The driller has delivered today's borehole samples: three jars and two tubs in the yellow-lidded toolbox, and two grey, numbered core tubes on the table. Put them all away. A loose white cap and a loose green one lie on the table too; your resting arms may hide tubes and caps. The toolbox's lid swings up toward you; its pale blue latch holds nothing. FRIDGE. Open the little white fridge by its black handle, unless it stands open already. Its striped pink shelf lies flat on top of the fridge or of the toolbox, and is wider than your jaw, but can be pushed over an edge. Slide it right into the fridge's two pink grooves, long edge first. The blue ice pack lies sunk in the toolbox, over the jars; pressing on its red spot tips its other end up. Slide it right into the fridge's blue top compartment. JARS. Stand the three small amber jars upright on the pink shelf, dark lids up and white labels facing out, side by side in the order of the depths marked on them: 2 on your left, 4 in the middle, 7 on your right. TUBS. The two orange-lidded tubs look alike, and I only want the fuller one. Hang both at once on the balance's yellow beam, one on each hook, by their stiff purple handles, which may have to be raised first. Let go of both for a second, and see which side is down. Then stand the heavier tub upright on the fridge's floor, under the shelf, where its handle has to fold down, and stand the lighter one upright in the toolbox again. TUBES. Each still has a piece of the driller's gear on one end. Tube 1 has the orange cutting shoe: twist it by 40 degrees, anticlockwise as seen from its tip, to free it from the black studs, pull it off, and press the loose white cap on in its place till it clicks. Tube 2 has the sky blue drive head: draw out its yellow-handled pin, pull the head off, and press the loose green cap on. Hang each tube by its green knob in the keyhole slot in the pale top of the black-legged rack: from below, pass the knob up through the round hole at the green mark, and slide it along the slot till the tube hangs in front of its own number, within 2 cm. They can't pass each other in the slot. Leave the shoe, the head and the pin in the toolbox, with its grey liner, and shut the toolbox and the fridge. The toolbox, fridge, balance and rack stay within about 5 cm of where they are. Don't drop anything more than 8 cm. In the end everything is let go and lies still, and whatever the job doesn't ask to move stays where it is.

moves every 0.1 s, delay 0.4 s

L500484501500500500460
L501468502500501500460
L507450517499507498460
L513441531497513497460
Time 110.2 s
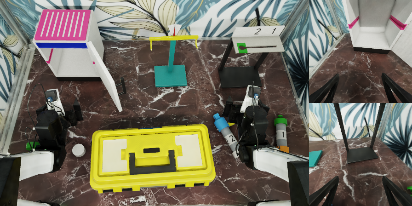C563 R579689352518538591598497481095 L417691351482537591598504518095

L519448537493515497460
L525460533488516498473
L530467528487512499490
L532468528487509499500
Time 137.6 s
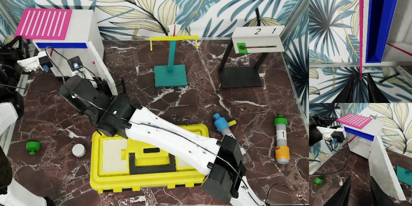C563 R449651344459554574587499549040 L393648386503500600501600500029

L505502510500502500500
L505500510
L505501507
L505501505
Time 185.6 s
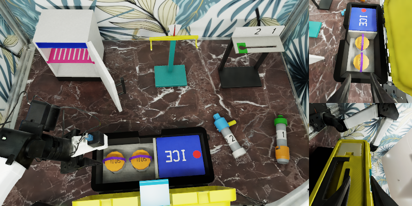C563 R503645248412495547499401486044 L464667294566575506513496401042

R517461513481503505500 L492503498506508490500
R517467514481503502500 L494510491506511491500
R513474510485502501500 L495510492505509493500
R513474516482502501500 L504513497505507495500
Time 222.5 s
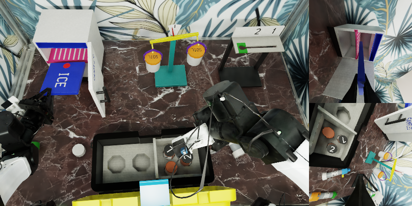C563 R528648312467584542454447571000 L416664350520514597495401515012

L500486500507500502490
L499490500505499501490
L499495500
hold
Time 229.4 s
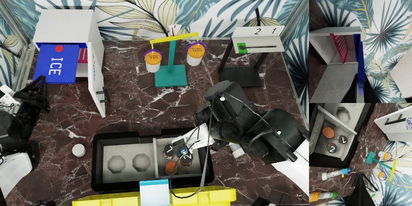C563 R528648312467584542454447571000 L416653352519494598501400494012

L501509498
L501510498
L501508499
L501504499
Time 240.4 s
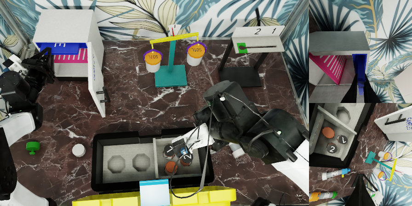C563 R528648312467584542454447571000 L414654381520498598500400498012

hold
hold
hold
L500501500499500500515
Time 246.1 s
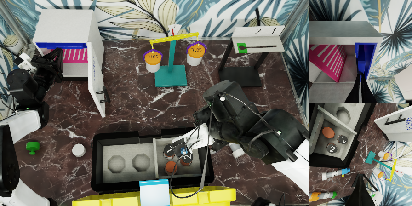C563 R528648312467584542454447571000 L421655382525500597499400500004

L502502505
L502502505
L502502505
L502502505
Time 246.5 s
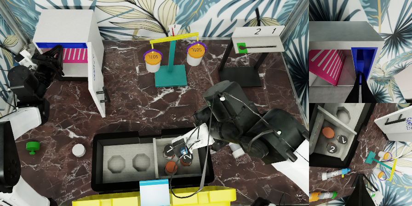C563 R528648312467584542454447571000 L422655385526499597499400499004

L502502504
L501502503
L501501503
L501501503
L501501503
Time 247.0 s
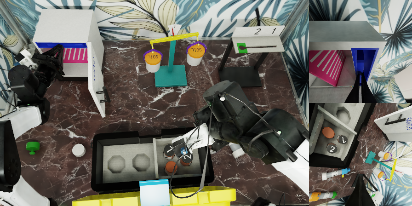C563 R528648312467584542454447571000 L422655385526499597499400499004

L501502503
L501501503
L501501503
L501501503
L501501503
L501501503
L498501489500499501540
L495500474499498501540
L495504472497497501540
L510490464497499509540
L524475464499500517540
L537460463500501524540
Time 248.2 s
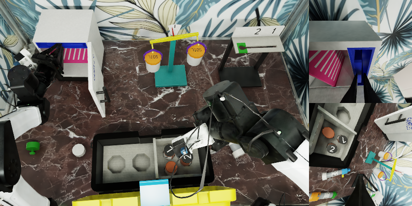C563 R528648312467584542454447571000 L422654385526498597499400498013

L546450468503502528539
L543458473501500529528
L538465478499498530515
L532475482498497529500
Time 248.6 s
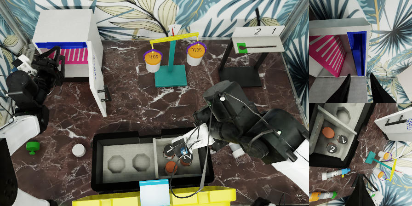C563 R528648312467584542454447571000 L426650376525502597507400500048

L528480484498497527500
L520488487498496524500
L522494489498496524500
L526495489500497525500
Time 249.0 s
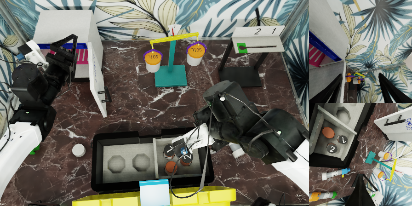C563 R528648312467584542454447571000 L445633368531503595532405493081

L523494491501497522500
L523500495502497521500
L524508499501497522500
L524514502500497521500
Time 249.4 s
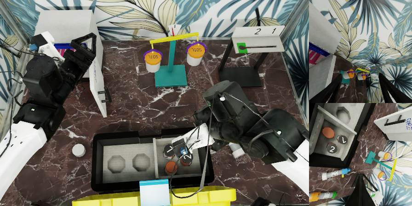C563 R528648312467584542454447571000 L457628365530512595553415494081

L527518503500498521500
L524519504502498521500
L525519504502498520500
L523522505503499520500
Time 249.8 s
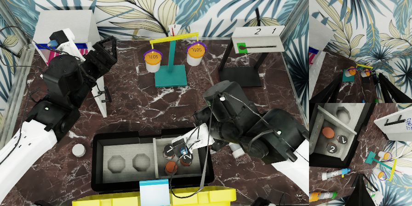C563 R528648312467584542454447571000 L469628362530516594568427491081

L522522506504499520500
L518521507505499519500
L516522507506499518500
L513523507507500518500
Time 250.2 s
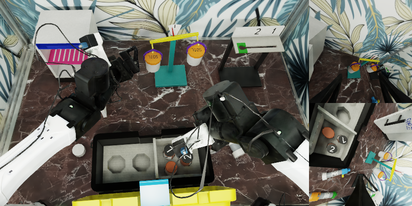C563 R528648312467584542454447571000 L480637363528524593581442490081

L511524507508500517500
L508530507507500517500
L505538506506501518500
L503542505506501518500
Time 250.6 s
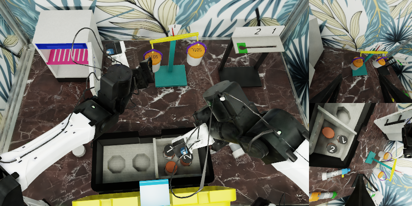C563 R528648312467584542454447571000 L489648364525530592591460488081

L500530503505500514500
L501527503506501513500
L501525504506501512500
L501529505506501512500
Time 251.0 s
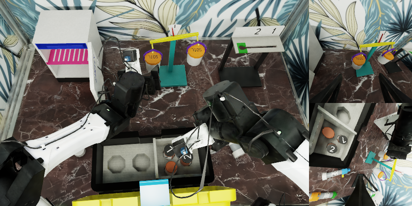C563 R528648312467584542454447571000 L493660366523531592596477484081

L500531504504501512500
L499519502504500509500
L498510505504499505500
L498505508504499503500
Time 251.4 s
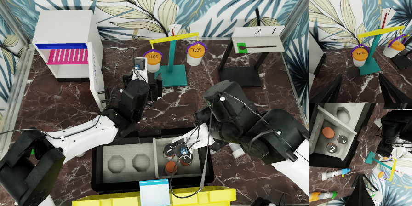C563 R528648312467584542454447571000 L495670367521531593598491481081

L498507510503499502500
L498506511
L499500511
L499497512503499499500
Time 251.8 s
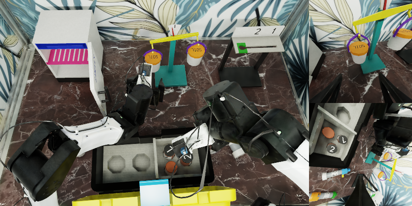C563 R528648312467584542454447571000 L496678368520531593598500479081

L498497512503499499500
L497500512
L496500510
L496499508
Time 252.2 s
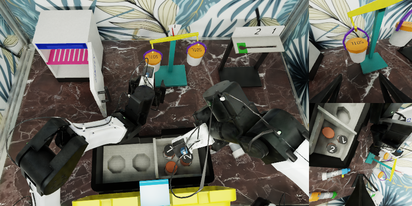C563 R528648312467584542454447571000 L497681370520532593598502478081

L496496506
L496495506
L496495505
L496496505
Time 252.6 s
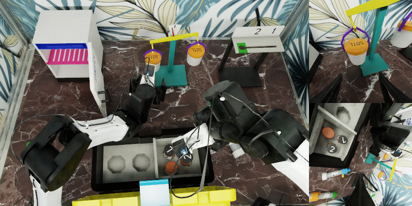C563 R528648312467584542454447571000 L498682372519532593598503479081

L497497505
L499498503
hold
hold
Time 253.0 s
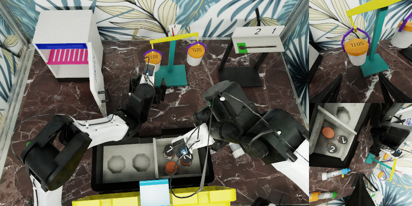C563 R528648312467584542454447571000 L497682372519531593598503479081

hold
hold
L501501507500499500500
L502501515501498500500
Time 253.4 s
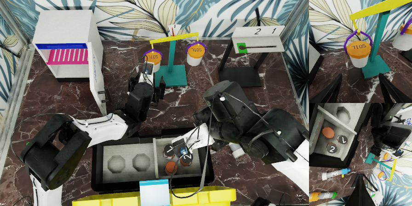C563 R528648312467584542454447571000 L497681374519530594598502480081

L502501522502498499500
L501502524502497499500
L501501522502498499500
L502500518502498499500
L502499514
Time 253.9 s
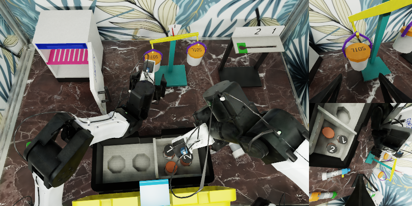C563 R528648312467584542454447571000 L498681376518528594598502480081

L501499509
L500500508500499499500
L500501507
L501503508500499499500
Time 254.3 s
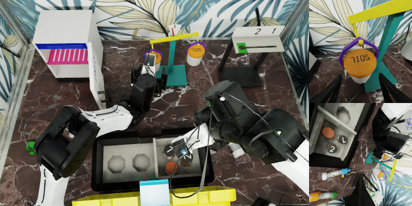C563 R528648312467584542454447571000 L498682384516526595599501483081

L500504508
L500505508500499500500
L499503507
L499502504
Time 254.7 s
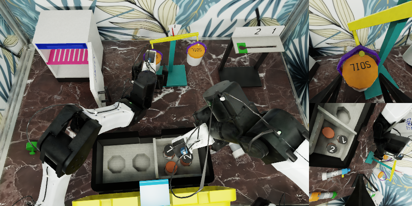C563 R528648312467584542454447571000 L499680387516524596599500484081

L499501502
hold
hold
L500501500499499500465
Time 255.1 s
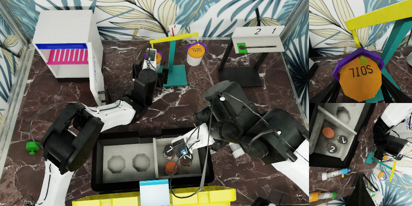C563 R528648312467584542454447571000 L499681389515523596599500485081

L500502500499499500465
L500502500499499500482
L500502499499500500491
L500502499499500500491
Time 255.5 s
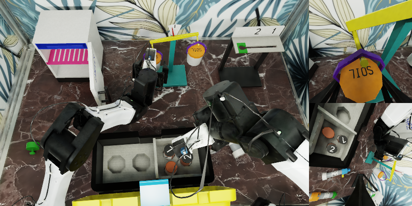C563 R528648312467584542454447571000 L499681389515523596599500485073

L500502499499500500491
L500502499
L500502499
L500502499
L500502499
L499491499501500499490
L497481499502500498490
L495470498504499497490
L494460498506499496490
L492450498507499494490
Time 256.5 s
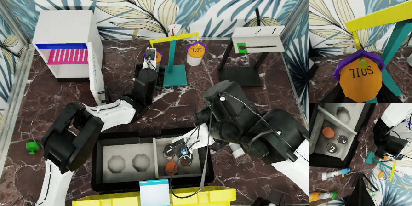C563 R528648312467584542454447571000 L499681390515523596599500485056

L492441498510499493490
L493445498510499493490
L495452498509499493490
L495461499508499494490
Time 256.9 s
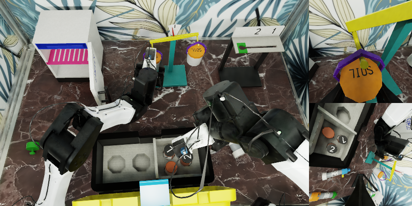C563 R528648312467584542454447571000 L499680389515524596599500485056

L496467499507500495490
L496468499507500495490
L496468499507500495490
L496470499507499496490
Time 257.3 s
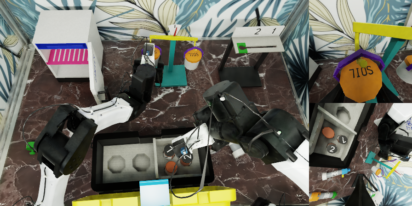C563 R528648312467584542454447571000 L498674389515522597599498485056

L498475499506500496490
L499483500505500497490
L500493500
hold
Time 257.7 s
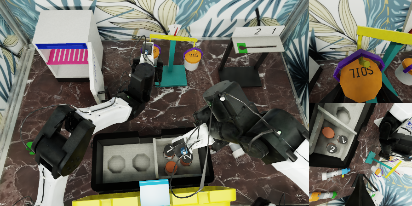C563 R528648312467584542454447571000 L497671389515520597599497486056

hold
hold
R498502499499504501540 L500504501499500501490
R497504498497509502540 L500507500
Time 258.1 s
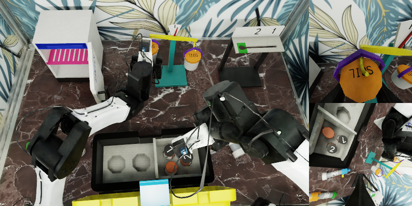C563 R528648312467584542454447571000 L497666389515515598599495486056

R495507498494516503530 L501509498
R494510497492522503507 L501510495498500502490
R495511497491525504500 L502510487497502502490
R497509497491528504500 L503510478496503503490
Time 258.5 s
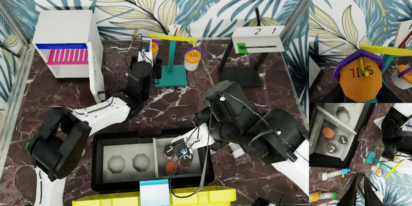C563 R528648312468584543455447572027 L497666389515515598599495486056

R498507498491529505500 L502503468496504504490
R498506498491529505500 L503493462497505504490
R498505498492527505500 L496480469498502506490
R499503498493525504500 L488472479499499508490
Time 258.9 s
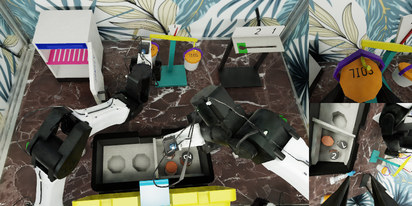C563 R525651311472587541470451582045 L496669387515517597599495486056

R499502497494522504500 L481472488498496510490
R499502498495521504500 L476476490497494512490
R499502497495521503500 L473481492496493514490
R499502498495520503500 L471484494495492515490
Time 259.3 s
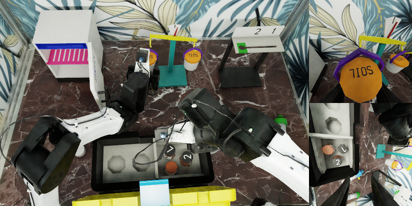C563 R523654311479589539494459591045 L495664378518518597598497482056

R498502498494520503500 L468483494495493514490
R499503497494520503500 L467479494496494513490
R499502497495519503500 L468476493497494511490
R499502497495519503500 L466477492498496509490
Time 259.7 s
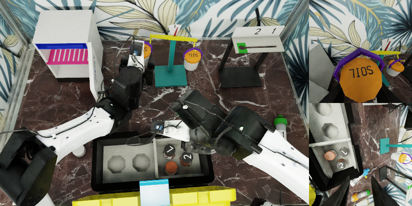C563 R522655310483591538513464592045 L489651374513516598599503486056

R499502497494519503500 L465480490499498507490
R498502497494519502500 L465485490498499506490
R498502496494519502500 L465493487498502505490
R498503496494519503500 L466500486497505503490
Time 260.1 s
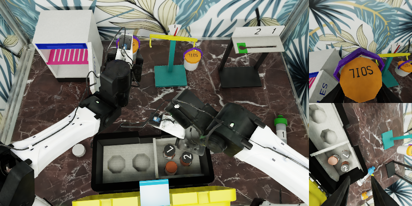C563 R521657310487593535530471591045 L479642372506517598599512491056

R498503496494518503500 L469505485496507502490
R498503495494518503500 L469506485497509500490
R497503495493519503500 L471507485498511498490
R497503495493518503500 L473509485498511497490
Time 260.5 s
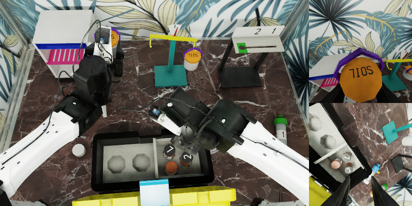C563 R520658310490594531547477585045 L465632369503512599599513496056

R497503494493518503500 L474512487498512496490
R497503494493519503500 L476514488498512494490
R497503494493518503500 L477516489498512493490
R497503495493518503500 L480523493497510493490
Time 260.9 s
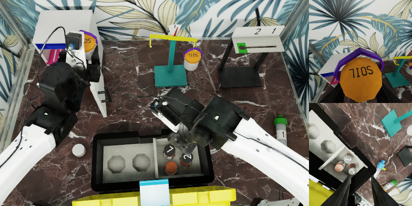C563 R519659309493596528562483577045 L450631364506511599599511493056

R497503495493519503500 L483528496497510493490
R497503495493518503500 L486531498496509494490
R497503495493519503500 L489536502495506495490
R498504495493519502500 L493538506495504496490
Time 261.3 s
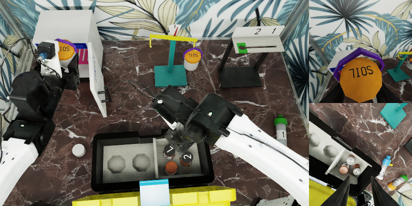C563 R518661308494597523575489566045 L437634360512511599599507488056

R498504496493519502500 L495542509494503497490
R498504496493519502500 L494548511492501498490
R498504496493519502500 L492549511492499498490
R498504496493518502500 L493546511493498498490
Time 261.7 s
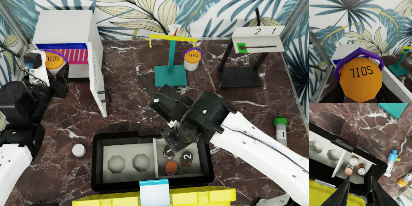C563 R517662307494598518585496553045 L429643358515513598599502484056

R498504496493519502500 L492546511493498499490
R498504497493519503500 L490547512493497499490
R498504497493519502500 L489545512493497499490
R498504498493520502500 L489547512493496499490
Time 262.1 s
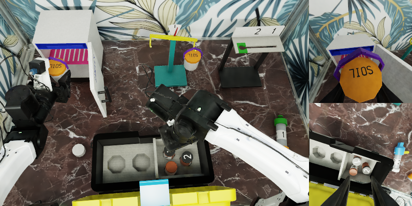C563 R515664306493599513593501538045 L426656360515519597599500485056

R498506498492521502500 L490548513493496500490
R498505498493519502500 L492543512494496500490
R498505498493520503500 L496539515496497500490
R497506497493520503500 L499531516
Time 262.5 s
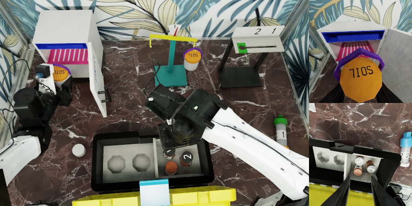C563 R514665305492599508598506521045 L423669363512526596599498488056

R497507498493519502500 L501526518
R498513498494515501500 L503518518
R500517499495511500500 L504510518
R501518499496508499500 L505506516
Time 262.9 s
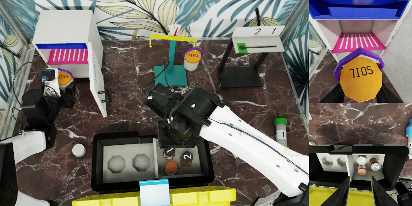C563 R513666304490599504599510503045 L421682367510531595599497490056

R501515501498506499500 L506508513
R501513501499505499500 L506511511
R501514501498505499500 L506513511
R501513501498505499500 L507514511
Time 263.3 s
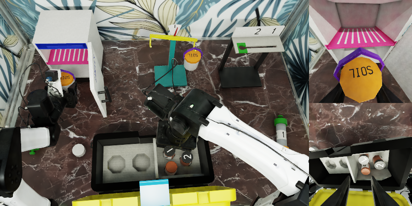C563 R511669304488599500599512489045 L420687370508531595600498492056

R501512501498504500500 L506514511
R502510501499503499500 L506512508
R503508501499503499500 L505511506
R503505501 L504509505
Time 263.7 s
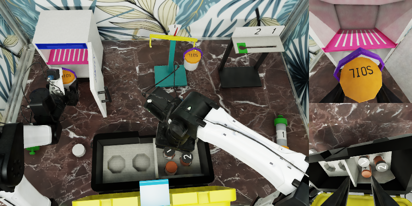C563 R511672304487599499598513485045 L421687372508529595600498492056

R504504500 L504510505
R504503500 L504510505
R504503500 L504510505
R504503500 L504509503
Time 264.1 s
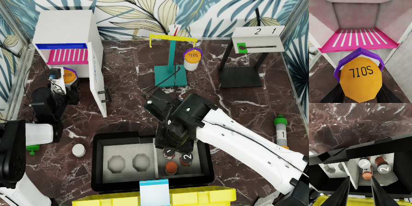C563 R510674304486599499598514483045 L421688373508529595600499492056

R504503499 L503507501
R503502499 L501504500
L500502501
hold
